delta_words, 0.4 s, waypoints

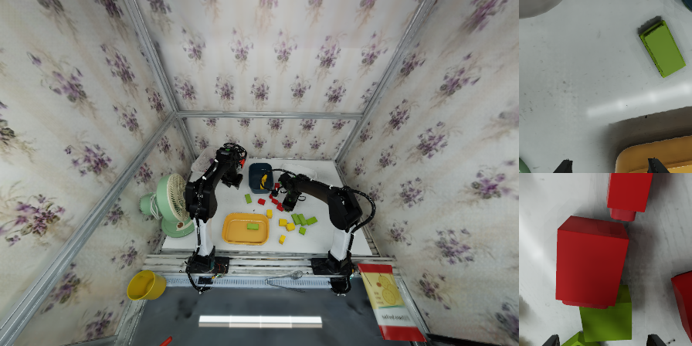R 186 806 448, 1 100 1, 46 -1 89, 48. L -135 699 511, 1 100 0, 96 -1 -28, 42. Camera 854, 1 75 66, 100 -2 0

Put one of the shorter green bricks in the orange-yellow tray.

R left 1 down 25 away 1 tipnear 1 open 1 L down 2 tipaway 0 open 1
